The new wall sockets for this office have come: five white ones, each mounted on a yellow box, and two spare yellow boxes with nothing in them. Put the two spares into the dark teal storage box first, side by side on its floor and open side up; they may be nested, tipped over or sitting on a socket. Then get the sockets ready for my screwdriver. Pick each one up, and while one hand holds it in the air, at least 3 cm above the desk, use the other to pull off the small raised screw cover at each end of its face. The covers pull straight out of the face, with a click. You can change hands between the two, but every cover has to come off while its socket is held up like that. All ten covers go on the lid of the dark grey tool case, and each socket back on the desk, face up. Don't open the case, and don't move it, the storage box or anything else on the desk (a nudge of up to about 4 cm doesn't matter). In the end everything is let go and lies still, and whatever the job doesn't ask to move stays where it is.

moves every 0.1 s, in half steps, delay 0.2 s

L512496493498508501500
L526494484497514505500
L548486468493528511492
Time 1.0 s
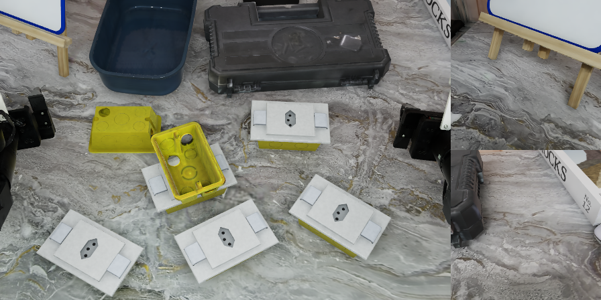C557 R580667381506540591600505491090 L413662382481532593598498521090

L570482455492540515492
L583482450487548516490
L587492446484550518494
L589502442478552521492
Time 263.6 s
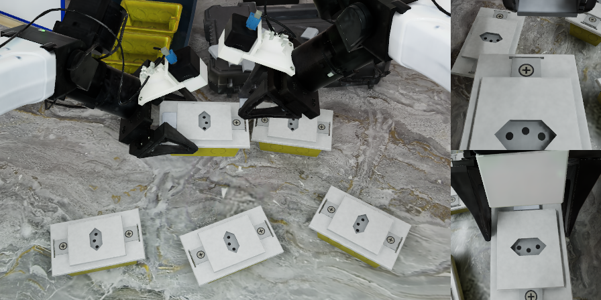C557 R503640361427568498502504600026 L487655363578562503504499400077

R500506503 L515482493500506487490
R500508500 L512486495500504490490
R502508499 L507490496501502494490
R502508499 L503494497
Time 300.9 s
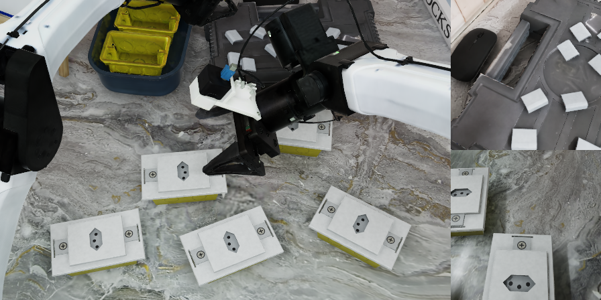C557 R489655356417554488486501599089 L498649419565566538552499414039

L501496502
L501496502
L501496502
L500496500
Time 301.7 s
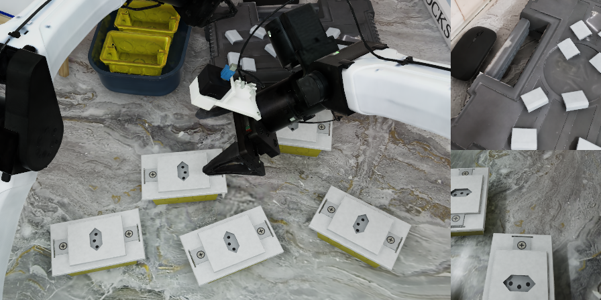C557 R489655356417554488486501599089 L498649419565566538552499414039

L500496500
L500496500
hold
hold
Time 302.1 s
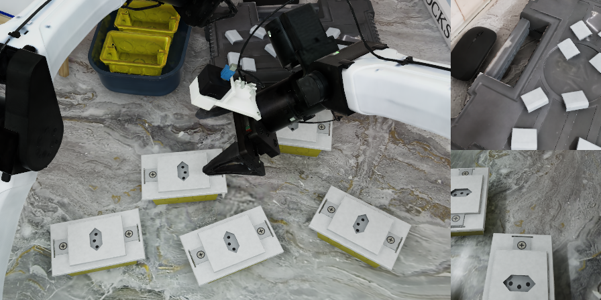C557 R489655356417554488486501599089 L498649420565566538552499414039

done
